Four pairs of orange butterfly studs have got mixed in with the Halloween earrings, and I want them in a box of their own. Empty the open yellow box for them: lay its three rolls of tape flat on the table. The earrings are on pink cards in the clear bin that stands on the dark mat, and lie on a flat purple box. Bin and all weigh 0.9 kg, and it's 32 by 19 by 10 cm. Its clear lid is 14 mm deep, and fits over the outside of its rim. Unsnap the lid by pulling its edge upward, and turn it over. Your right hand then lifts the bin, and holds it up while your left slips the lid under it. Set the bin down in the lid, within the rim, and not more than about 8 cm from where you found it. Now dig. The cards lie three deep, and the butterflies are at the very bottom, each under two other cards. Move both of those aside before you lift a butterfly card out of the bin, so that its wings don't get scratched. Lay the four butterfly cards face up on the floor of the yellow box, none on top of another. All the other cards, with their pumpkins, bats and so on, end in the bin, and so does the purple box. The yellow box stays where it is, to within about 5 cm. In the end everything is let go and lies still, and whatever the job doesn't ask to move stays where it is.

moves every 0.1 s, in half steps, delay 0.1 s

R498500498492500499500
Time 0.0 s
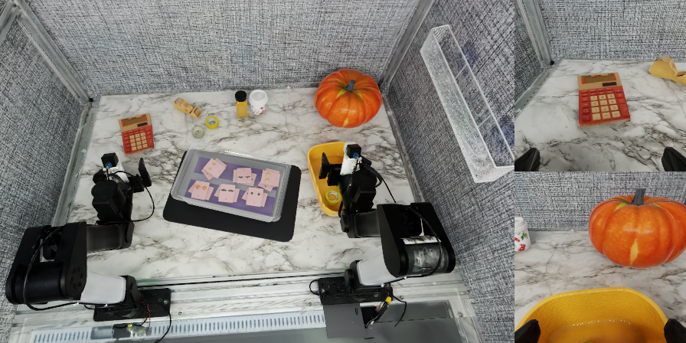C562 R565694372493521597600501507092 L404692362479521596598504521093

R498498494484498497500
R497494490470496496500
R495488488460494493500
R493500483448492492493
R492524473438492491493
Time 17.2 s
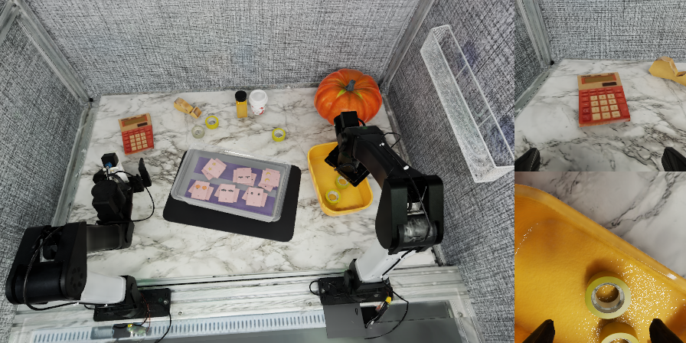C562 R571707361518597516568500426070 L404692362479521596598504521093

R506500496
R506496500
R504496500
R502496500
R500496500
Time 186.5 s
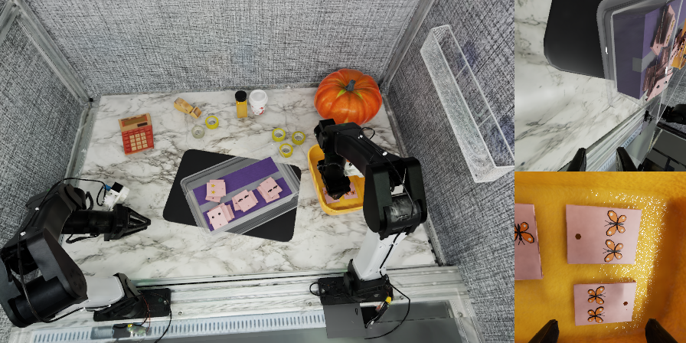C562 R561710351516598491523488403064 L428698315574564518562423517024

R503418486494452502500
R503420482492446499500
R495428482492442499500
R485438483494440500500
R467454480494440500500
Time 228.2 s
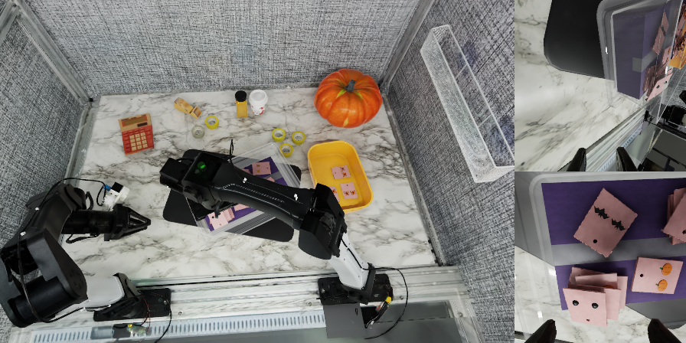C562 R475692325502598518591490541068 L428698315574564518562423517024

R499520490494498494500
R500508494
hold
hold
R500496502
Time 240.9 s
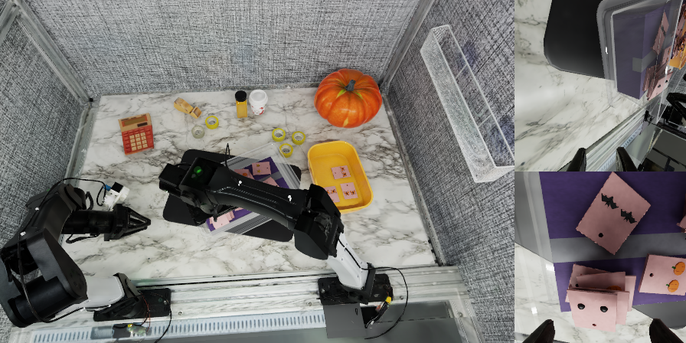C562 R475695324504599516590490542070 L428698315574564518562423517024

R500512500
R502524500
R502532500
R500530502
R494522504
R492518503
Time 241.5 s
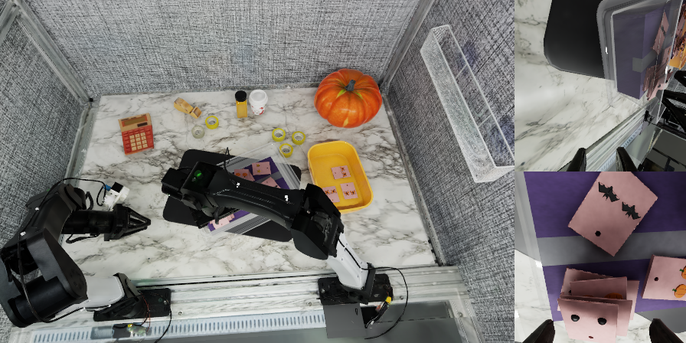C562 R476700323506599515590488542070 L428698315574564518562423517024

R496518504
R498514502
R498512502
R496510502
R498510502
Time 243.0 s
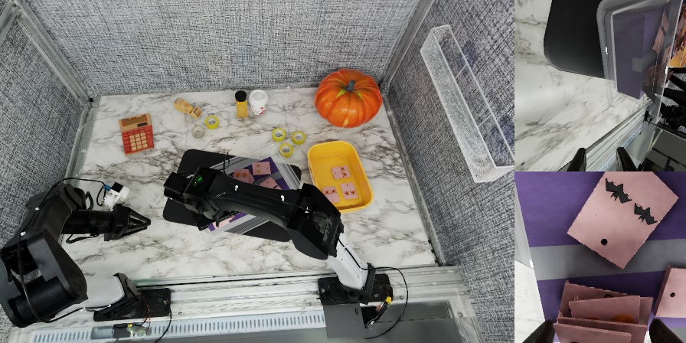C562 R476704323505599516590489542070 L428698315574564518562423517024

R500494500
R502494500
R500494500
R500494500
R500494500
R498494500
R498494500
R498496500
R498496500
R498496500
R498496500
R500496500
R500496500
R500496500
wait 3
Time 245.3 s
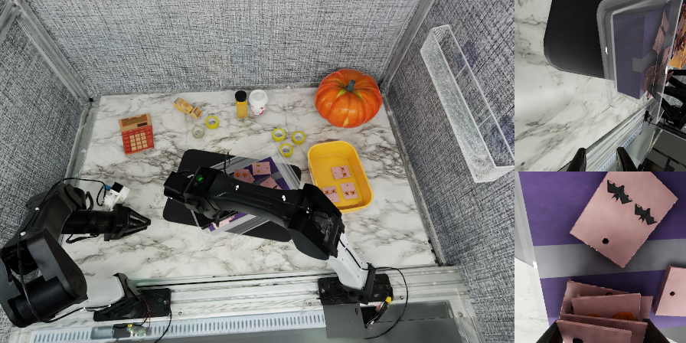C562 R476704323504599516590490542055 L428698315574564518562423517024

R500500502500500500495
R498500500500500500505
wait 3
R500498500
R500494500
R500486502494500504500
R498480502487500507500
R500476502479500510500
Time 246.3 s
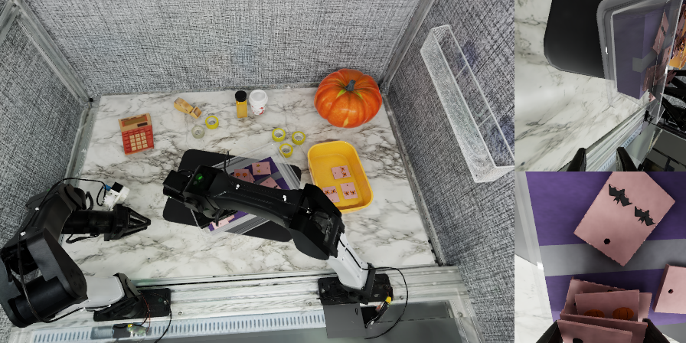C562 R475702323502599514590492542055 L428698315574564518562423517024

R502474502473498514500
R506474502471496516500
R510472499473494516500
R522472504481494513500
R531468510487494511500
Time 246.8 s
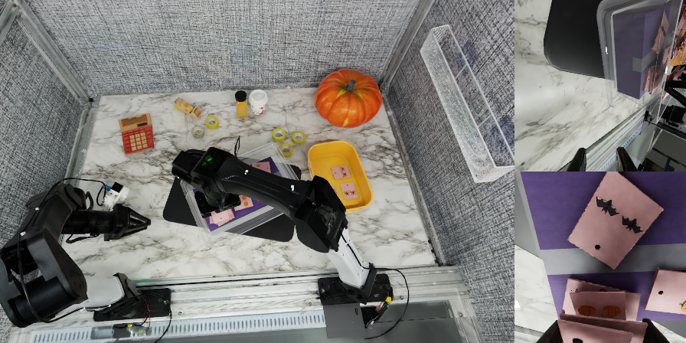C562 R477699326495600499592504540055 L428698315574564518562423517024

R546474524493494510500
R560486535496494506500
R563500541496492502500
R557506542498492504500
R536506525498490504500
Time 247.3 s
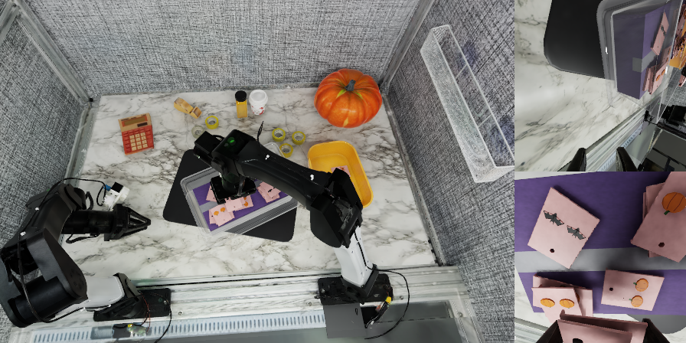C562 R487696335493600497592507538055 L428698315574564518562423517024

R527512516500490504500
R517514513500490506500
R514514507500492506500
R508518507500494506500
R504518504502496506500
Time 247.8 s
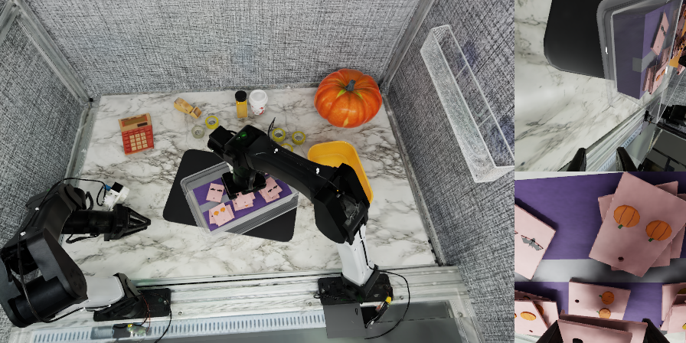C562 R492699338494600495591507540055 L428698315574564518562423517024

R500520500502494506500
R498514500502496506500
R496512500502496506500
R496512500502496506500
R500516498500496506500
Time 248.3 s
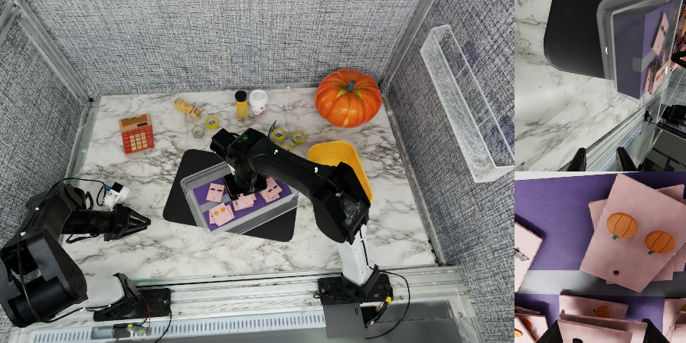C562 R492703339493600496591508541055 L428698315574564518562423517024

R500512498500496504500
R500510498
R498508500
R500508498
R500506496
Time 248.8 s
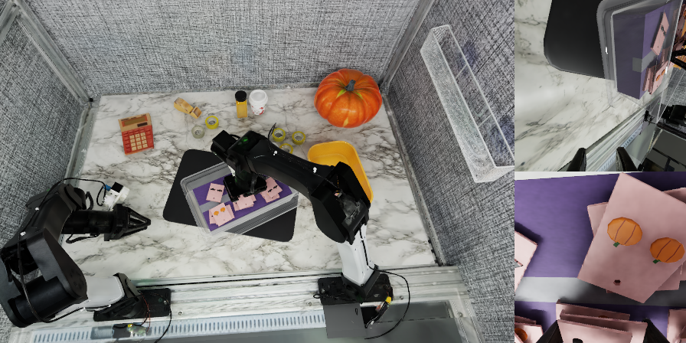C562 R492705339493600496591508541055 L428698315574564518562423517024

R502506496
R502506496
R502506496
hold
hold
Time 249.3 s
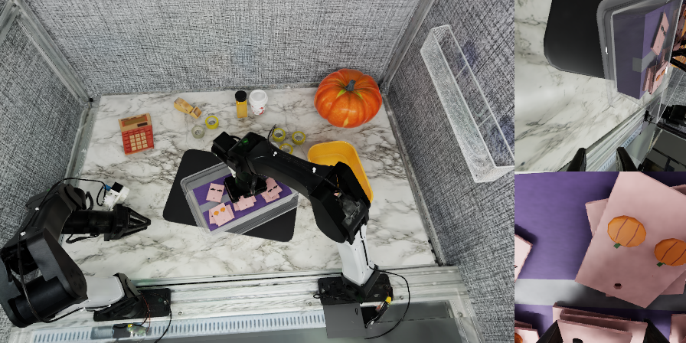C562 R493706338493600495590509542055 L428698315574564518562423517024

R498496500
R500496500
hold
hold
hold
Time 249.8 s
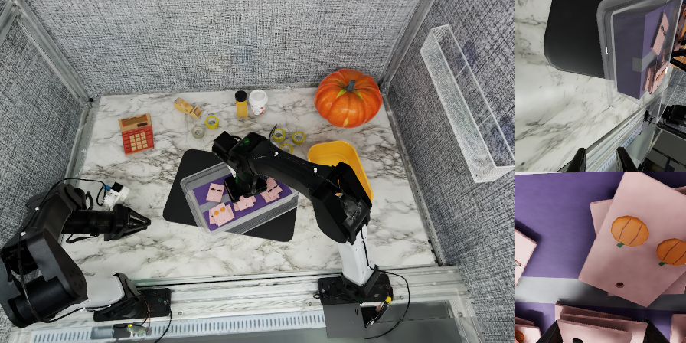C562 R492705338491600496590510542055 L428698315574564518562423517024

hold
hold
R500500500500500500514
R500500500500500500509
R500500500500500500505
hold
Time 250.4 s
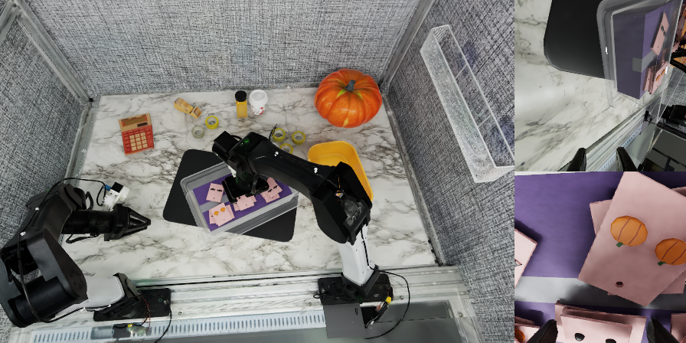C562 R492705338491600496590510542065 L428698315574564518562423517024

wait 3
R500482500
R500462500502502500500
R489440491508504499500
R475422482516506497500
R457438463518508495505
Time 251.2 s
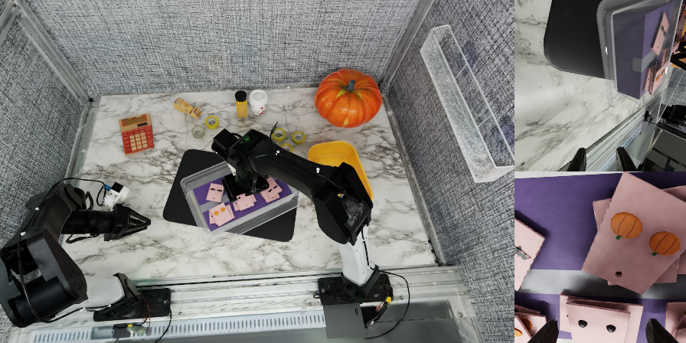C562 R491700338491600498590509542065 L428698315574564518562423517024

R448464446517506493505
R452490446515508491500
R461500461513512491500
R468502478513512493500
R469506486513512493500
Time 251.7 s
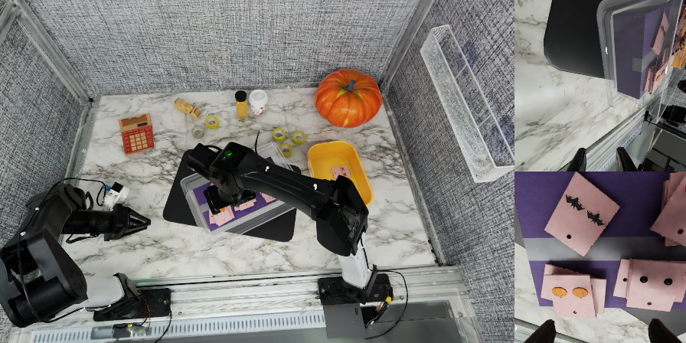C562 R482694327492599506591505542068 L428698315574564518562423517024

R475514488511510493500
R477518488509508493500
R484520495505506492500
R486526501505506492500
R488530503505504492500
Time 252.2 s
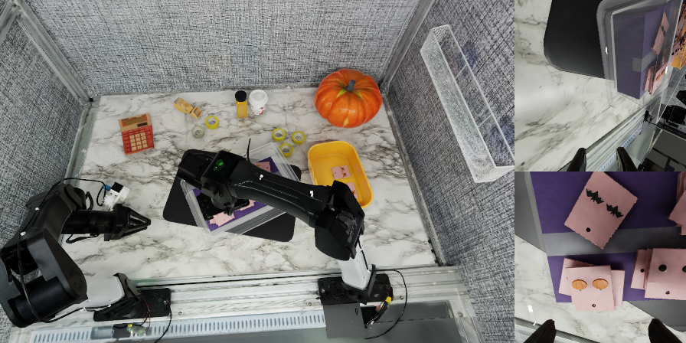C562 R479693324493599510592503539068 L428698315574564518562423517024

R488534501505504492500
R488532501504502494500
R490534501502502494500
R492538501503502492500
R494536502503502492500
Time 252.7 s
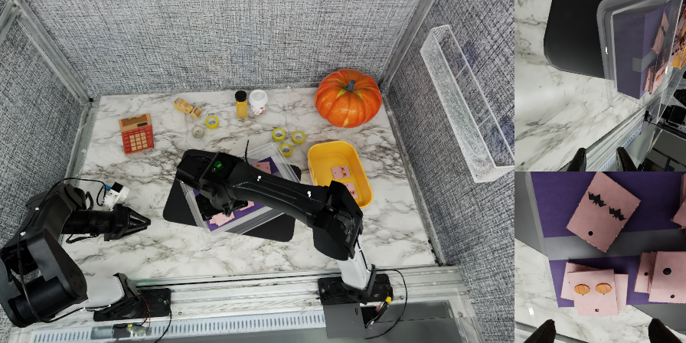C562 R478694325492599511592503539068 L428698315574564518562423517024

R494534502503502492500
R496534500503502492500
R496532500503502492500
R496530500503502492500
R496528500503500492500
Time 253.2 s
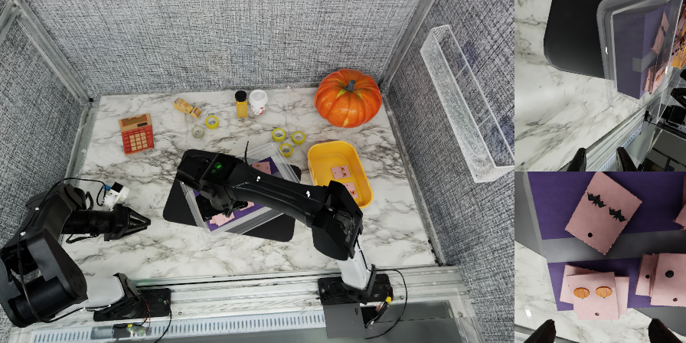C562 R478696325493599511592503538068 L428698315574564518562423517024

R496524500501500492500
R498516502
R500504502
R500494502
R498492502
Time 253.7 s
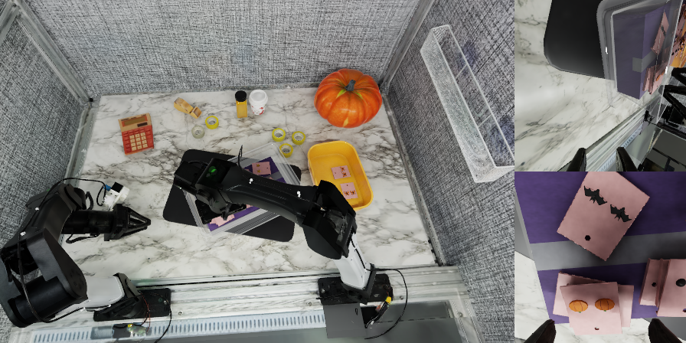C562 R478700325497599511593499538068 L428698315574564518562423517024

R498492500
R498492500
R498492500
R498494500
R500496500
hold
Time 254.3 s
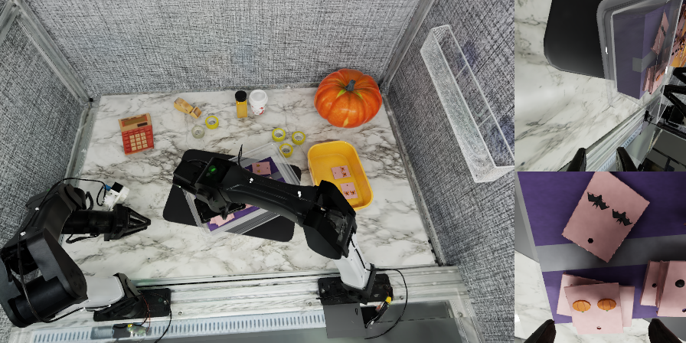C562 R477699325496599512593500538068 L428698315574564518562423517024

hold
R502510498
R500520498
R502522498
R502526496
R500526498
R500528498
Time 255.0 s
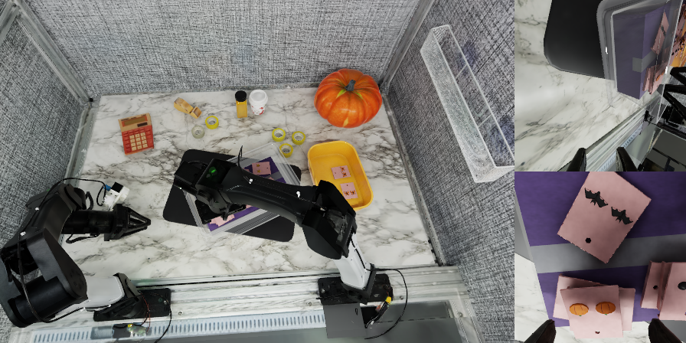C562 R478701325496599512593499538068 L428698315574564518562423517024

R500530498
R500526496
R498522498
R498522498
R500520498
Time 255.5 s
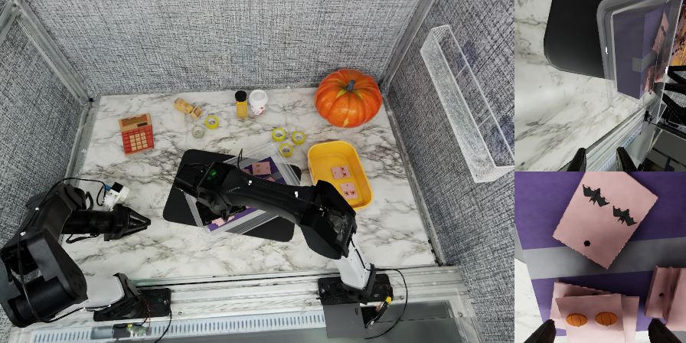C562 R477703325496599512593500538068 L428698315574564518562423517024

R502520496
R502518496
R502516496
R502514496
R500508498
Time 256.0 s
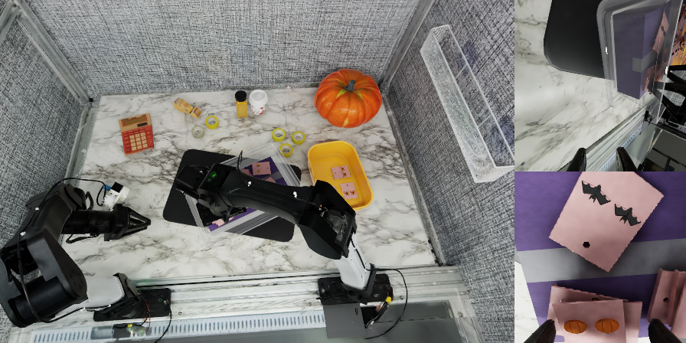C562 R478705324496599512592499538068 L428698315574564518562423517024

R500506500
R500504500
R500504498
hold
hold
R500502498500500500481
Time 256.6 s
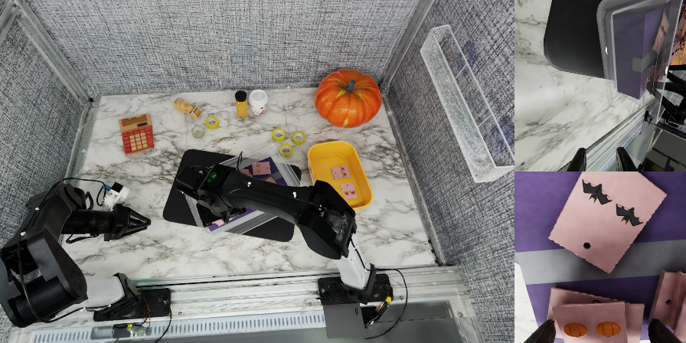C562 R478706325496599512593499538068 L428698315574564518562423517024

R500502498500500500481
R502502498500500500489
R502500500500500500495
R502500500500500500495
R502500500500500500495
R502500500500500500505
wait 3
R502476500
R502452500
R490432525
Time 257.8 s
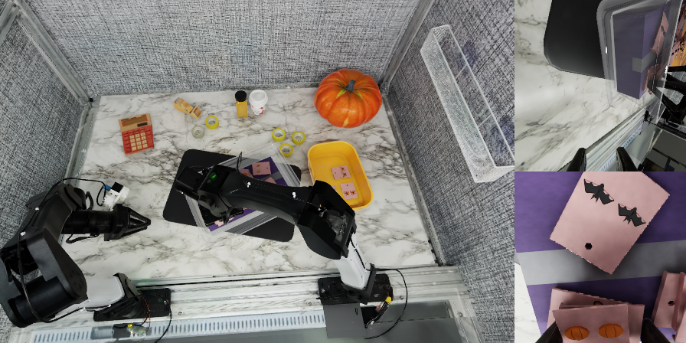C562 R478705324496599511593499538055 L428698315574564518562423517024

R474416552
R464440576
R476476580
R491504570497498492500
R499506546495496492500
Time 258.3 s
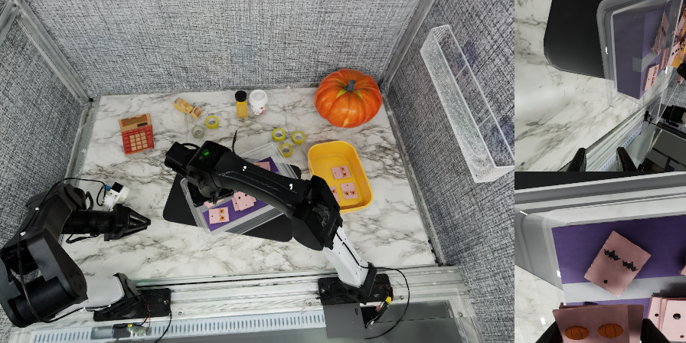C562 R470697337494599513593501536055 L428698315574564518562423517024

R498508530496496496500
R498508522
R497512520
R495510520
R495512518
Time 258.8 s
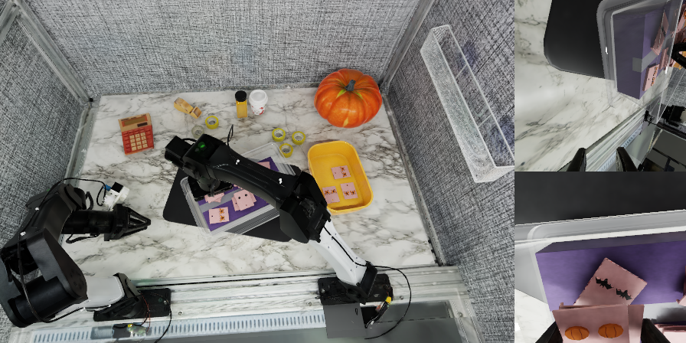C562 R470700340497599511593498537055 L428698315574564518562423517024

R495512516
R495512514
R497514512
R495508512
R493502514504498506500
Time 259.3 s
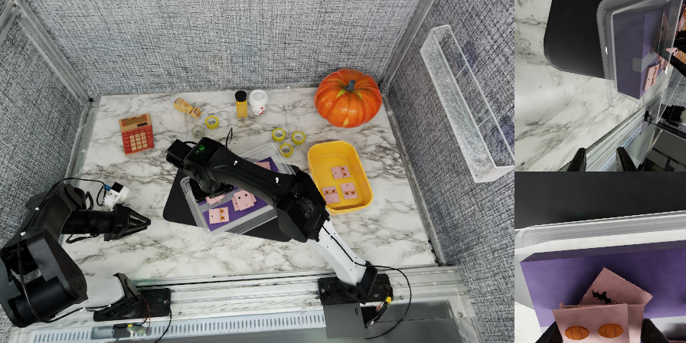C562 R470705340498599511593498538055 L428698315574564518562423517024

R495502514502498506500
R495498514
R495494514
R495492514
R495494512
R495494512
R495494514
R495494512
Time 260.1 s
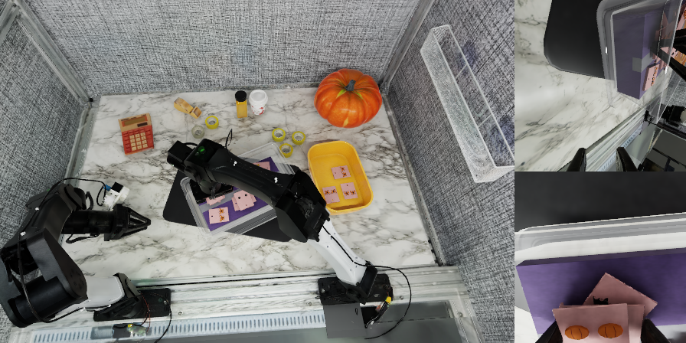C562 R470706340498599510592498538055 L428698315574564518562423517024

R495494512
R495494512
R495494512504500504514
R495494512504500504509
R497492512504500504505
R499490510
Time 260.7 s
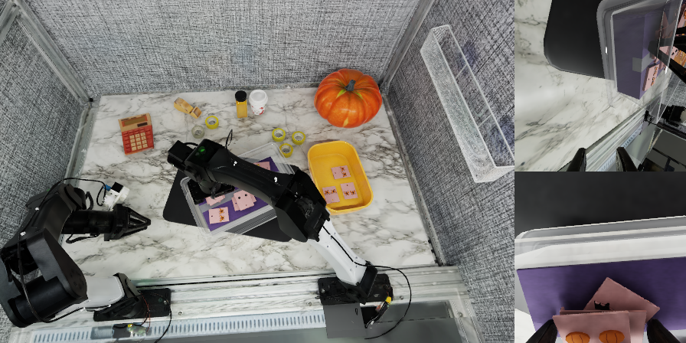C562 R469706341496599511592499538065 L428698315574564518562423517024

R500490506
R500490500
R500490498
R500468498498502500500
R500446498498506500500
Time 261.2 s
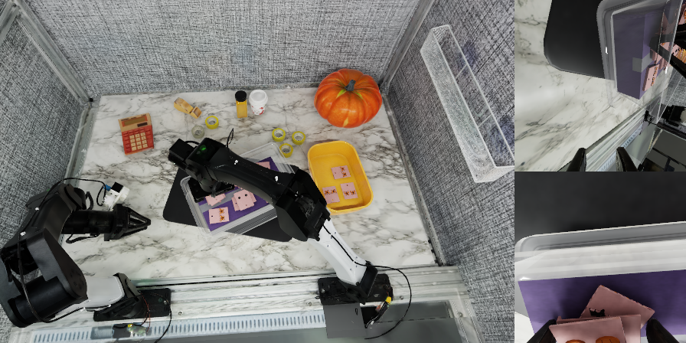C562 R469706342496599511592499538065 L428698315574564518562423517024

R506434474492518499500
R518454447486528493500
R529486438481528487500
R529496430481526489500
R521496431486522493500
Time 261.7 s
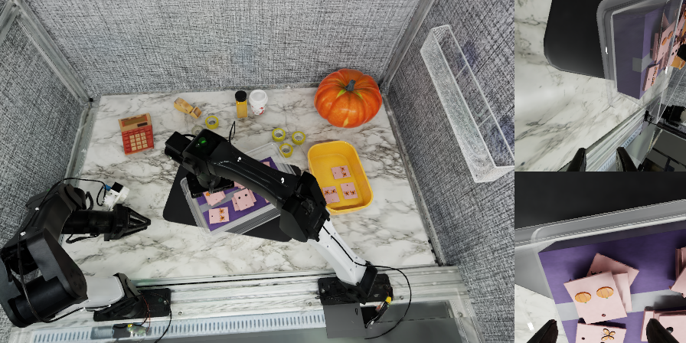C562 R471696337498600508596500527065 L428698315574564518562423517024

R519494437488520495500
R512488447492518499500
R507484456496516502500
R506488468496512502500
R502494478498508502500
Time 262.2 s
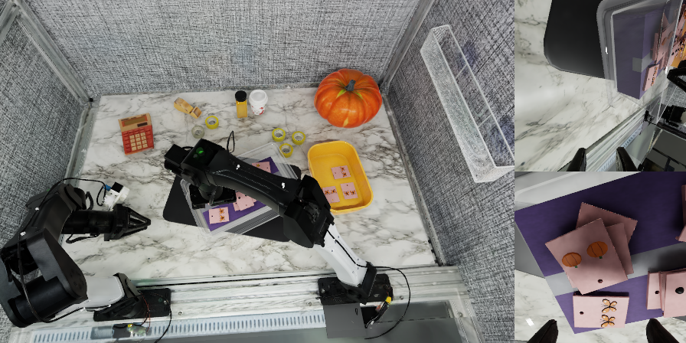C562 R474697329501600503598498519065 L428698315574564518562423517024

R499500484500506504500
R499506484
R499504484
R493500487
R493500489
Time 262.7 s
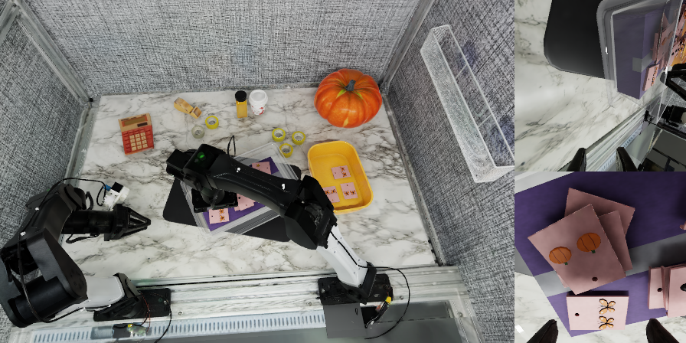C562 R474700328502600502599498517065 L428698315574564518562423517024

R495494490
R495492490
R497488490
R497486488
R499486488
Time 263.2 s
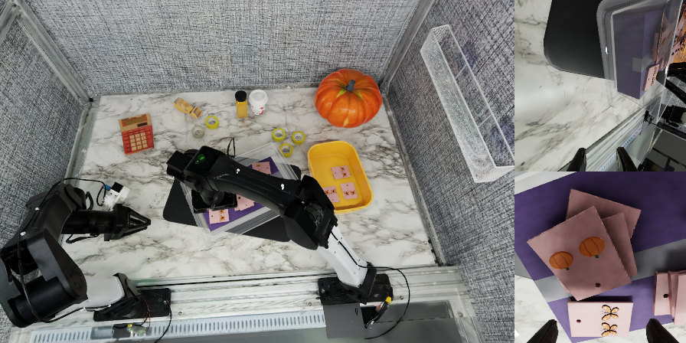C562 R474701328501600503599499517065 L428698315574564518562423517024

R499486488
R499488490
R501494492
R502500496
R504502498
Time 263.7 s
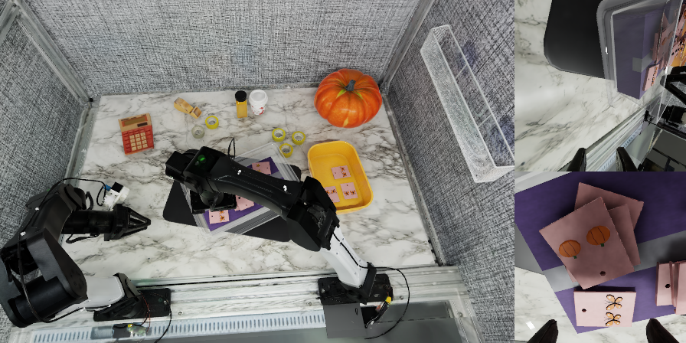C562 R473699327499600503599500516065 L428698315574564518562423517024

hold
hold
R502510498
R502518500
R500524500
R496524502
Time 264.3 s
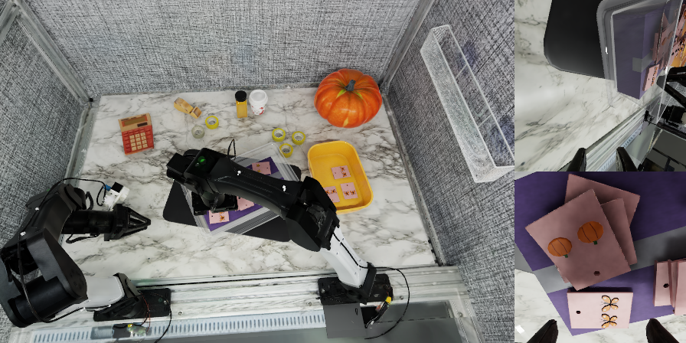C562 R475702326502600502599498516065 L428698315574564518562423517024

R492520503
R490514505
R487510507
R487510507
R490512505
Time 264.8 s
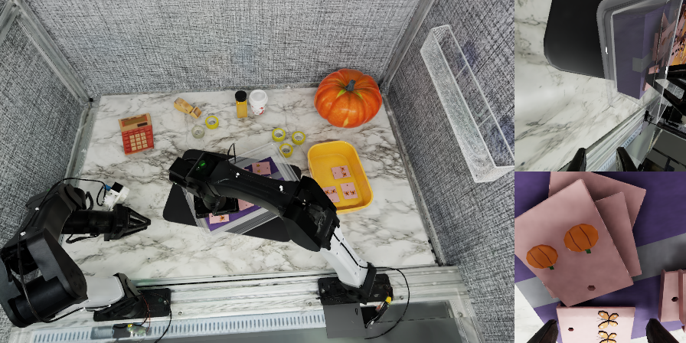C562 R475706326502600502599498516065 L428698315574564518562423517024

R490510505
R490508505
R490504505
R492504503
R492504503
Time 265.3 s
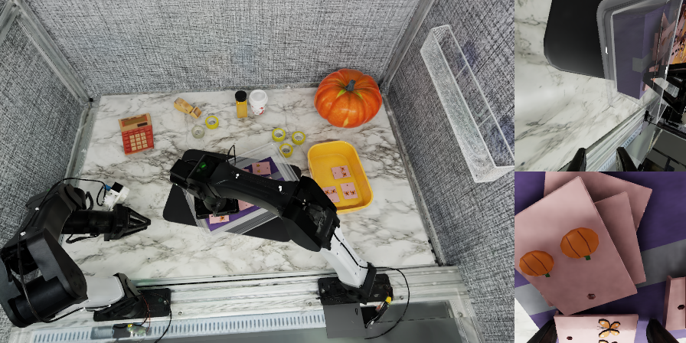C562 R475707326502600502599498516065 L428698315574564518562423517024

R492504503
R492504503
R492504503
R494504502
R498502502
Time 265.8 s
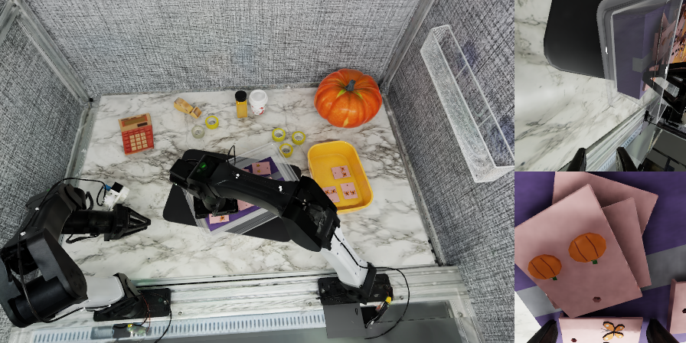C562 R474707326500600503599500516065 L428698315574564518562423517024

hold
hold
R500502500498500498485
R500502500498500498485
R500502500498500498492
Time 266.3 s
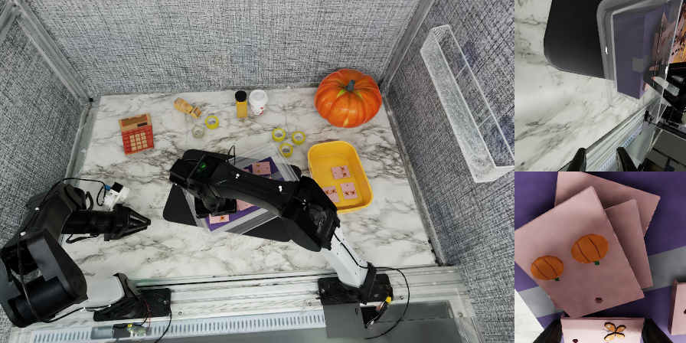C562 R474707326500600503599500516055 L428698315574564518562423517024

R500502500498500498495
R498502500500500498495
R498502502500500498495
R500504502500500498505
R502508500
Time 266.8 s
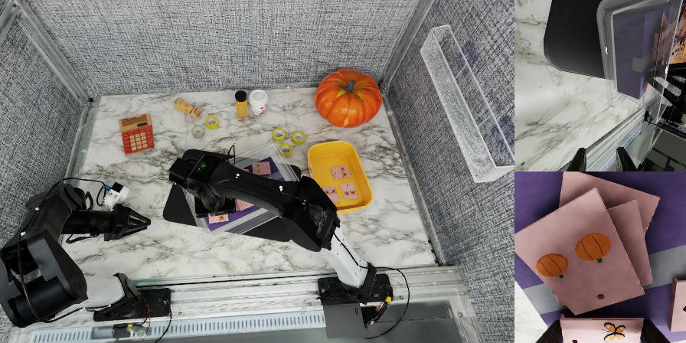C562 R473706327499600503599501516055 L428698315574564518562423517024

R504510498
R502508500
R502506500
hold
hold
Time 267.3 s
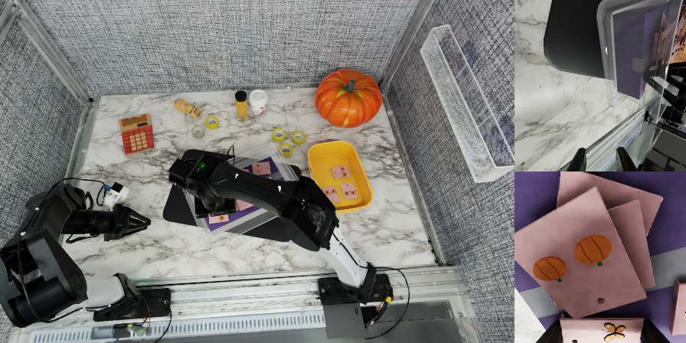C562 R474707326500600502599499516055 L428698315574564518562423517024

hold
R502492502
R504484506
R505466508500504500500
R505448512502508502500
R507432513502522500500
R509422511504534500500
R531428516504544498500
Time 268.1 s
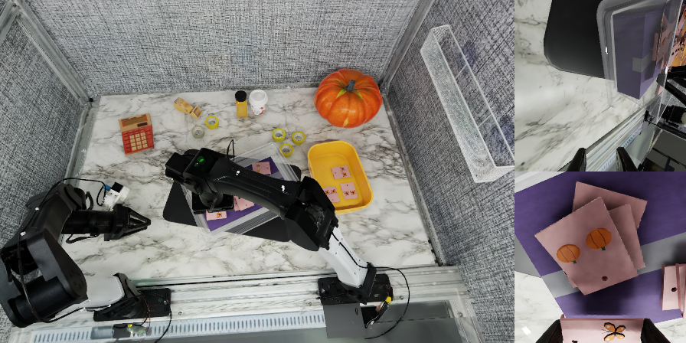C562 R472697327498600504599502510055 L428698315574564518562423517024

R557440520502552494500
R584460528503550492500
R597458539506548496500
R603454542508544503500
R570454533510530507500
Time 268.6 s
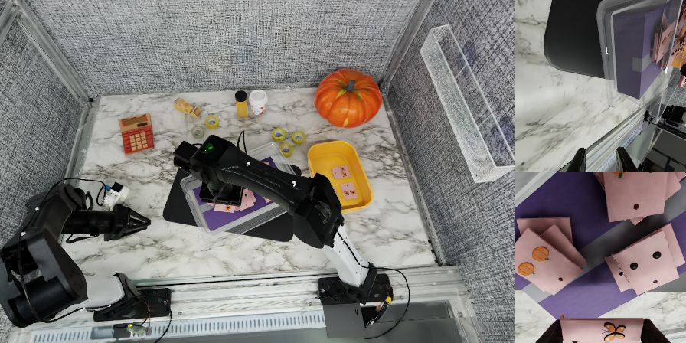C562 R485693331506600503598495482055 L428698315574564518562423517024

R560462535511526509500
R563472539512526507500
R579478540510530505500
R565474539510526507500
R565470543512526507500
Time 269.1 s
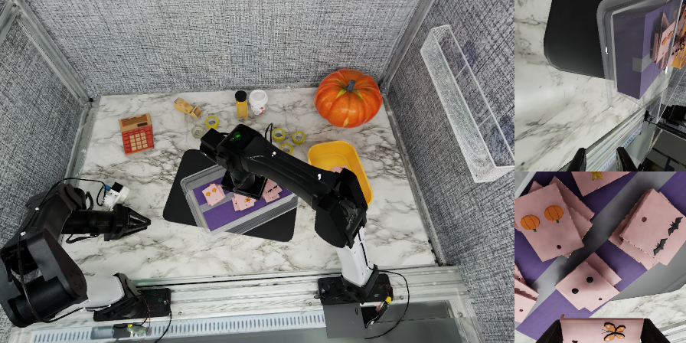C562 R498691338506600503593495465055 L428698315574564518562423517024

R567474541514528507500
R579478542512530507500
R566478535512524505500
R565476539514526507500
R569478541514526505500
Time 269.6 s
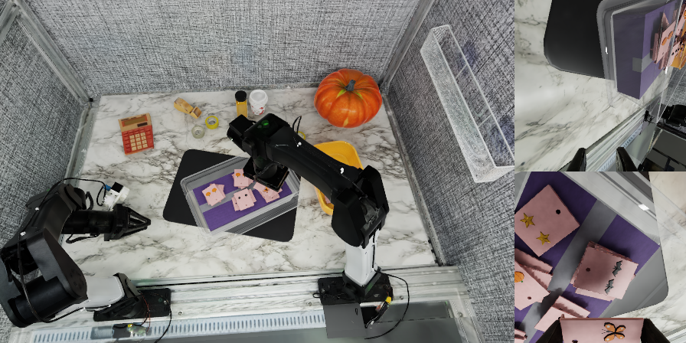C562 R510690344506600505586497450055 L428698315574564518562423517024

R581480542512530505500
R567478537512524505500
R568478535512524503500
R570480535512524503500
R581482540512530503500
